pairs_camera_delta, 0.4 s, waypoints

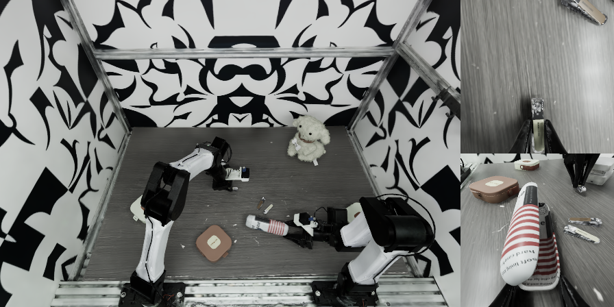R 213 286 886, -91 3 42, 26 -75 61, 43. L -1 142 986, 41 60 69, -5 77 -64, 11. Camera 885, 1 -63 -78

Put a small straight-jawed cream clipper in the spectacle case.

R: position x=+0 y=+0 z=+0 grip=-43 | L: position x=+105 y=+67 z=-96 rotation rx=+0.4 ry=+6.6 rz=+7.9 grip=-11
